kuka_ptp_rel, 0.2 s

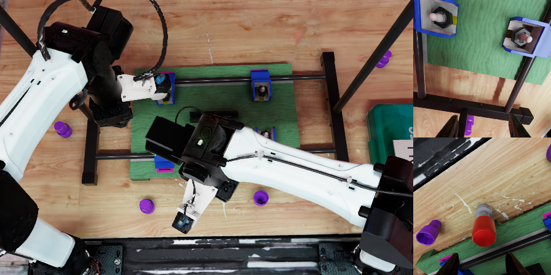R joints 66 107 90 -73 0 -85, 149 12 112, 0 -1 -100, 50 87 -1, 50. L joints -20 99 84 -76 -1 57, 294 201 133, 0 0 -100, -97 -23 0, 49. Camera -7 3 846, 32 3 -95, -1 -100 -3

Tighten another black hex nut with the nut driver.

R: PTP_REL {A1 0.09, A2 -0.03, A3 -0.39, A4 0.47, A5 0.08, A6 0.05}
L: GRIP(49.9)
